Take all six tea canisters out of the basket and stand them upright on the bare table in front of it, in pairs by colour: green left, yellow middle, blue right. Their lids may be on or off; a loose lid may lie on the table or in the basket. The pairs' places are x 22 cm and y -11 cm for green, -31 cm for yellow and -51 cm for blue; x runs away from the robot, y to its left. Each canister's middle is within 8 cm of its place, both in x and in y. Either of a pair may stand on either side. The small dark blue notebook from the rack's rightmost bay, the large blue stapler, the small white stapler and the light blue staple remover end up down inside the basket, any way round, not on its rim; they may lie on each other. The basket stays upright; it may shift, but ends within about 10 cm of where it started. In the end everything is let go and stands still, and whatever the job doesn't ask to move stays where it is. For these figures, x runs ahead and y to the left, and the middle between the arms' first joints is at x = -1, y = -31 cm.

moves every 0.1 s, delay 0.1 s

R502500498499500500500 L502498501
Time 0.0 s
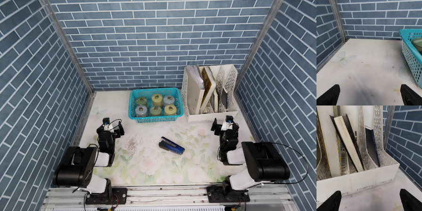C551 R595691379527514595596491474090 L425693378483522596599502517090

R503500496498501501500 L504495502499500500500
R505499492495501502500 L509489506496498499500
R507499488493502503500 L512480510495496499500
R509501484489502505500 L516470516492493498500
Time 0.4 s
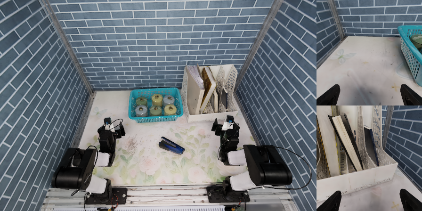C551 R596690378528516595596491473090 L427693378484525595599502516090

R508507482485503506500 L516472516487490497500
R508510481480503508500 L517480516480487496500
R508510482477503509500 L517487514475484496500
R506510486481502507500 L507500505478486498500
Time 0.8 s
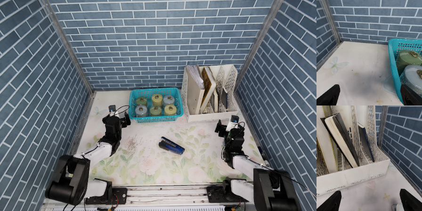C551 R599687373530525592595492471090 L436679387482532593598499519090

R505512483478502508500 L508509503476485497500
R505514480475503510500 L510514503473484497500
R507505478474504511500 L519507511472483495500
R508498476475505512500 L525500513474483493500
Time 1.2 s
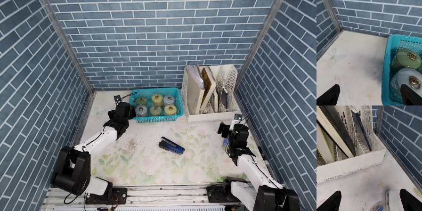C551 R601688369530541586595493470090 L442677392475549584596499529090

R506502473473505513500 L522509509473482493500
R505505470472505513500 L519519506472482493500
R504505470473505513500 L520527503472483494500
R503505471474505513500 L519530500474484494500
